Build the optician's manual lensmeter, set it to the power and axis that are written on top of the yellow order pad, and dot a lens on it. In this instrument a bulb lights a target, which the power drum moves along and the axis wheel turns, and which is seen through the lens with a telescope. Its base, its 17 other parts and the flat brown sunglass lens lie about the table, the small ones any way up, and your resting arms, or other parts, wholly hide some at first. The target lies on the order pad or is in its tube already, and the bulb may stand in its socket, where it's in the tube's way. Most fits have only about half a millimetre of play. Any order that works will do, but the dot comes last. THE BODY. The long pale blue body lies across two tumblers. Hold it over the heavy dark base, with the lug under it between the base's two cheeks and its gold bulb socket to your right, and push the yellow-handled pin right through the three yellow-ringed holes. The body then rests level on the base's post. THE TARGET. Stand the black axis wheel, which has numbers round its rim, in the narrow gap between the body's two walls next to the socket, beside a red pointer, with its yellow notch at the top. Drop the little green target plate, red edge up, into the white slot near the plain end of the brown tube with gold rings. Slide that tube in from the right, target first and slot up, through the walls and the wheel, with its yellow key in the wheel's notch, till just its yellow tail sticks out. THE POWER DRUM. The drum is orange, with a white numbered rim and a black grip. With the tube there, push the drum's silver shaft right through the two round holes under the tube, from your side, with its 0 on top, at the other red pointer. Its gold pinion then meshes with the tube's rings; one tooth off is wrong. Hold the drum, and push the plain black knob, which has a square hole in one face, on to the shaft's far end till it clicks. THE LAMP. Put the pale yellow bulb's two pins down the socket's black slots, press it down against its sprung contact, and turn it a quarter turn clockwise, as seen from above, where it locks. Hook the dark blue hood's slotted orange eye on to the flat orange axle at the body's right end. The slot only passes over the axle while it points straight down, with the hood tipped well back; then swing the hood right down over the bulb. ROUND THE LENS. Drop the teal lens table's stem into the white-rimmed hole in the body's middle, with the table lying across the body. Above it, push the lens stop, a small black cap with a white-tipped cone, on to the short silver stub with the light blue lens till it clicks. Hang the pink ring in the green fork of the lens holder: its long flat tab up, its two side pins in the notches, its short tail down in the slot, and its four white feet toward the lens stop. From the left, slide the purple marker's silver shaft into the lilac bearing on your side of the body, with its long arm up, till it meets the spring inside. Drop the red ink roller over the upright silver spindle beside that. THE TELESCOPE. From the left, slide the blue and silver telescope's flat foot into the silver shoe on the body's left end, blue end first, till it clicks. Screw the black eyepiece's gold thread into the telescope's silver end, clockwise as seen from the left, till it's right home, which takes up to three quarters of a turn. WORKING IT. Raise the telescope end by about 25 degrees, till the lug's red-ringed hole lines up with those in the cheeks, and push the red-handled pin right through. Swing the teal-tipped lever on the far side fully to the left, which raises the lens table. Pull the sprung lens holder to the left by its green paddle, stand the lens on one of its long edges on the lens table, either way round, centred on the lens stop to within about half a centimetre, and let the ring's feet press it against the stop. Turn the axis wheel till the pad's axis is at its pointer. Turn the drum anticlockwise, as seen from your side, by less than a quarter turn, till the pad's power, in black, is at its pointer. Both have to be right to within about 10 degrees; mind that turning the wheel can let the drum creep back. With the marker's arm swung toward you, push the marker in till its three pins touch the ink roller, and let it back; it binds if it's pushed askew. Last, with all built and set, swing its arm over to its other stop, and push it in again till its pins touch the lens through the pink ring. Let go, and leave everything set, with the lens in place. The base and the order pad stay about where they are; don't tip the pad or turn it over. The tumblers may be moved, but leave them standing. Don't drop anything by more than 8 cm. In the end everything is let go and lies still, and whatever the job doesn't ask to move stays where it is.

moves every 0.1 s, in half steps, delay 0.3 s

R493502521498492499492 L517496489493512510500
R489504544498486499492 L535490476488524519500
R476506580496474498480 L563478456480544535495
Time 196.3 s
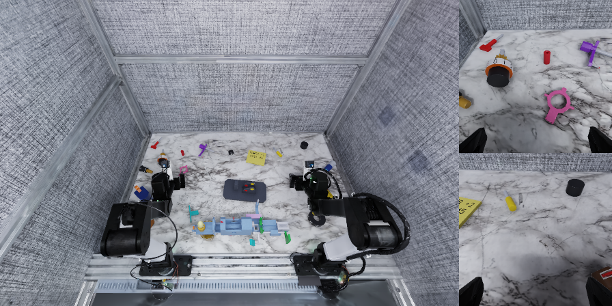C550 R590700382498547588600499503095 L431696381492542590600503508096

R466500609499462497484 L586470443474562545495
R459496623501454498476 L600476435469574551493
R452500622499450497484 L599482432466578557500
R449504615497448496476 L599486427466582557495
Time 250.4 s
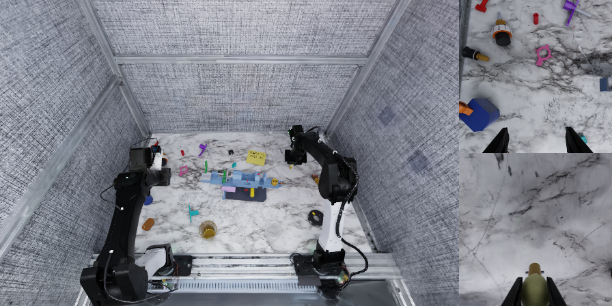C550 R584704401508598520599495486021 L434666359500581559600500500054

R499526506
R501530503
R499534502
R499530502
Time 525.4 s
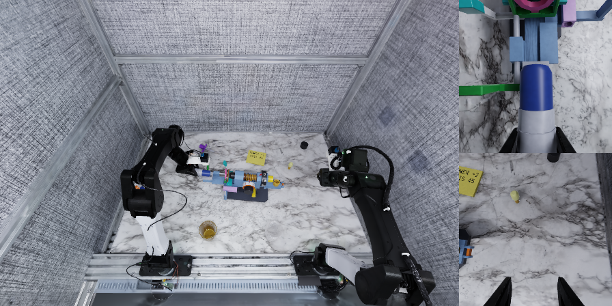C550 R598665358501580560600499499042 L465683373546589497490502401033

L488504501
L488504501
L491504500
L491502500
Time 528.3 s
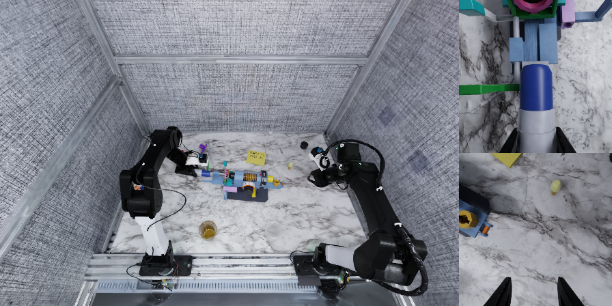C550 R589673361475586544589502546042 L465684373549587498489503401033

R406526498524400544500
R405522500530406550500
R406520498534420552500
R403516499536430553500
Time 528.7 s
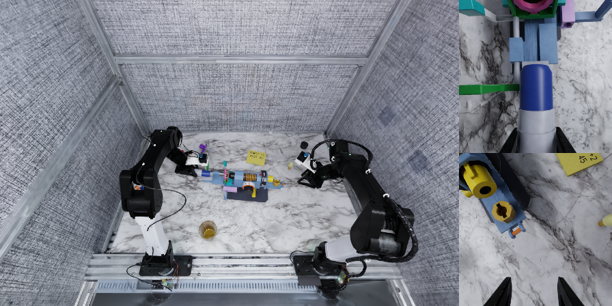C550 R579681363448581526555509583042 L465684373549587498489503401033

R417510499528452542500
R432510496517472532500
R451508490507486522500
R461508489498492517500
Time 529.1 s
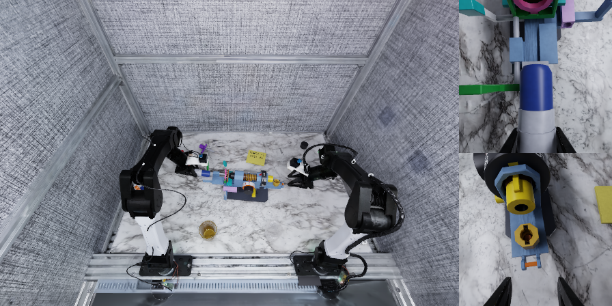C550 R567687365426567512518502598042 L465683373549587498489503401033

R470506489494496515500
R475506487491498513500
R478510482486500513500
R478508482485500512500
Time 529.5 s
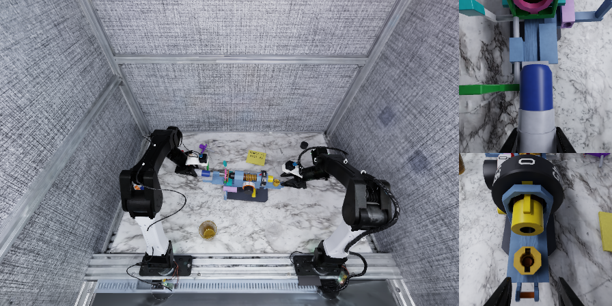C550 R561689366421561511509493599042 L465683373549587498489503401033

R476508481485500512500
R476508481486500510500
R477510479486500510500
R475510478486498510500
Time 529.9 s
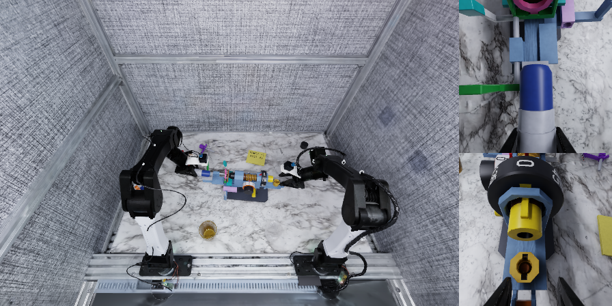C550 R560690367421560512509492599042 L465683373548587498489503401033

R473512479486498510500
R470514480486496509500 L502504501
R470514480486496509500 L501504503
R471514478487494507500 L501506503
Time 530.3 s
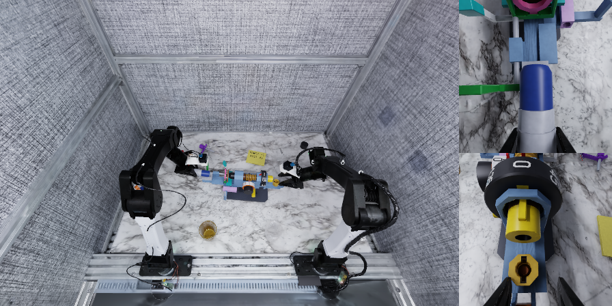C550 R559690367421559513510493599042 L464683372548588497489503401033

R474514477487494507500 L503506504
R474514477489494508500 L503504504
R474514477489494508500 L505506503
R474514477487494507500 L504504502
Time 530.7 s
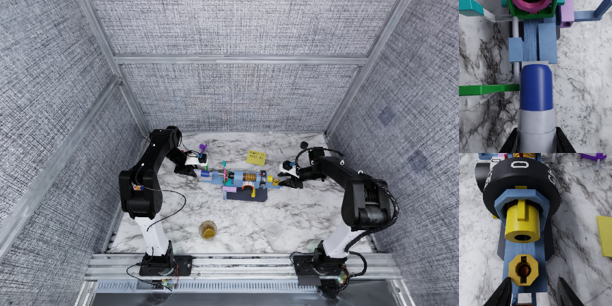C550 R559690368420559513511493599042 L464683372547588497489503401033

R474514477487494507500 L504504502
R474514477487494507500 L504504502
R474514477487494507500 L504504502
R474514477487494507500 L504504502
R474514477487494507500 L504504502
R474514477489494508500 L504504502
R474514477489494508500 L504504502
R474514477489494508500 L504504502
R474514477487494507500 L504502502
R474516477487494507500 L504502502
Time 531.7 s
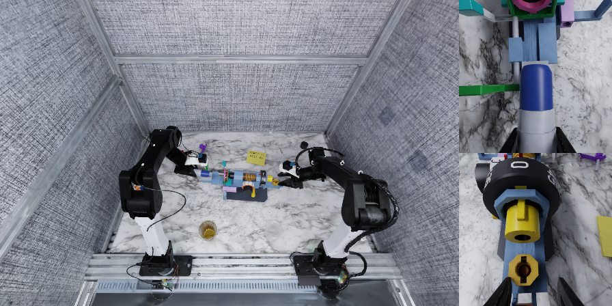C550 R559690368420559513512493599042 L464683372547588497489503401033

R474516477487494507500 L504500502
R475516478487494507500 L504500502
R483510477487494507500 L504500502
R491504479489494508500 L504500502
R497498480489492508500
R503492481487492507500
R502492483487494507500
R499494481487496507500
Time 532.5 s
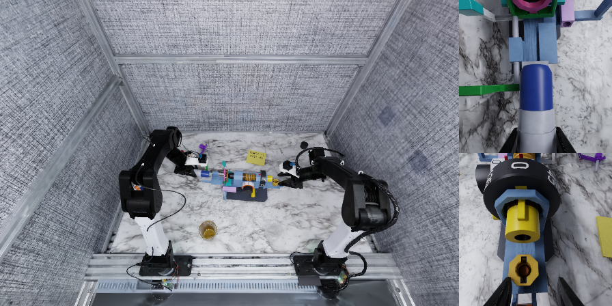C550 R559690367420559513511493599042 L464683372547588498489503401033

R497500480486498509500
R496500482486498509500
R496500482486498509500
R496500482486498509500
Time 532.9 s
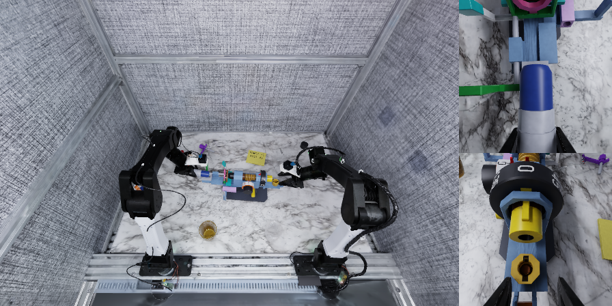C550 R559689367420559511508492599042 L464683372547588498489503401033

R496498487489500508500
R496496491492500507500
R497494496495500504500
R498496499
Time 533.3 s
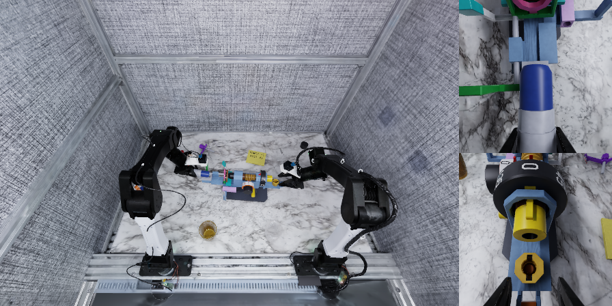C550 R559689366419558509508495600042 L464683372547588498489503401033

hold
hold
hold
hold
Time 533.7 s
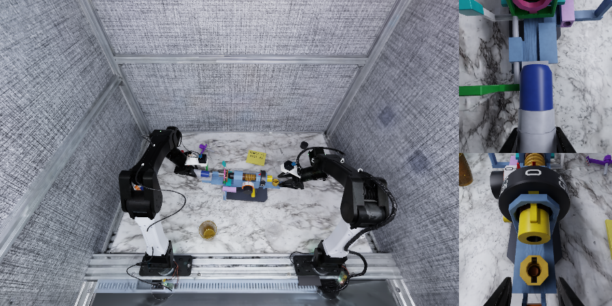C550 R558689365418556507508498600042 L464683372547588498489503401033

R493506501
R487508500
R487510500
R486512497
R482516495
R483516493
R483516493
